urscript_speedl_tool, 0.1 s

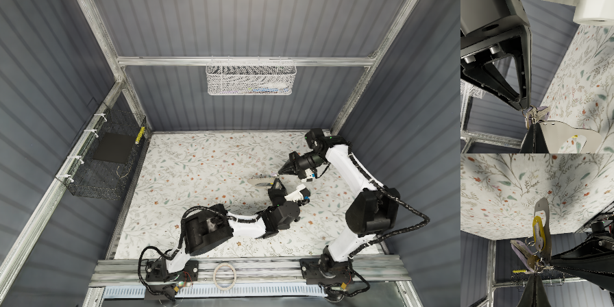R 213 693 432, -74 67 -2, -6 -9 -99, 2. L 195 713 403, 7 6 100, 37 93 -8, 2. Camera 900, 0 79 61, 100 0 0

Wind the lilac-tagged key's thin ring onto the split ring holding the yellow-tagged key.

speedl(in_tool([-0.008, -0.001, 0.001, 0.01, 0.38, 0.01]), a=5) # right
rq_move(255) # right
speedl(in_tool([0.007, -0.005, 0.001, -0.04, -0.03, 0.62]), a=5) # left
rq_move(255) # left
